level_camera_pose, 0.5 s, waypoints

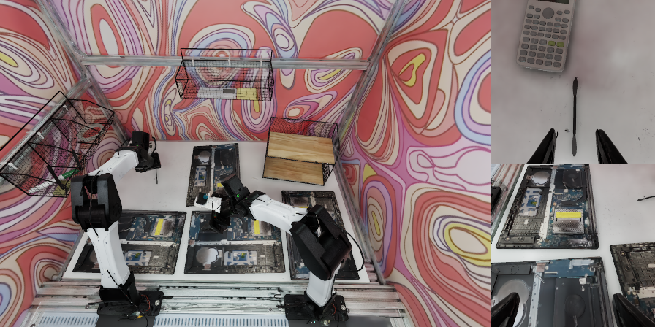R -139 734 352, -79 61 1, 2 2 100, 93. L -431 769 623, -17 86 48, 94 0 33, 35. Camera 846, 0 77 64, 100 -1 0
R465683338421561501502502600093 L392692406483586548594500533035

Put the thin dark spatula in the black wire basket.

R465683338421561500502502600094 L391698409486587547595500530035
